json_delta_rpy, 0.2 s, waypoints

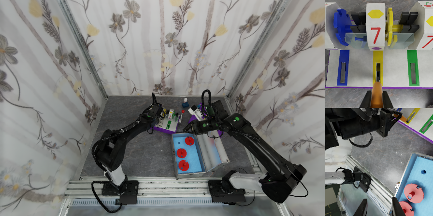R 217 -62 296, 15 73 -67, 34 -67 -66, 32. L 388 98 132, 56 -16 -81, -31 -95 -2, 15. Camera -127 73 901, 63 -1 -77, -1 -100 1

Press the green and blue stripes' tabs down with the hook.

{"right": {"position": {"x": 0.1, "y": 0.0, "z": 0.0}}, "left": {"position": {"x": 2.1, "y": -1.0, "z": 1.7}, "rotation": {"roll": 0.4, "pitch": 2.0, "yaw": 0.0}, "grip": 0.00}}
